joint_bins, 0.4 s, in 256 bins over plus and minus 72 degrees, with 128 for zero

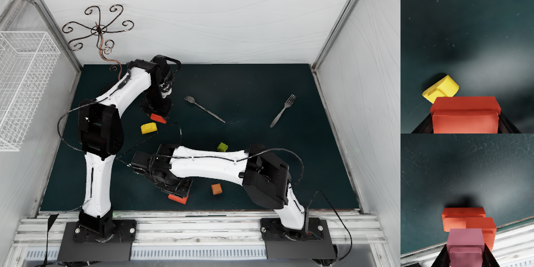R joints 72 120 96 -68 0 93, 119 68 78, 0 -3 -100, -35 -94 2, 31. L joints -20 131 116 -76 0 0, 414 151 86, -1 0 -100, -35 -93 0, 63. Camera -115 -15 861, 50 1 -87, -1 -100 -1

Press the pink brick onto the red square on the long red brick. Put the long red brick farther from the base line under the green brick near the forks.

128 128 128 128 128 128 0 128 128 128 128 128 128 62
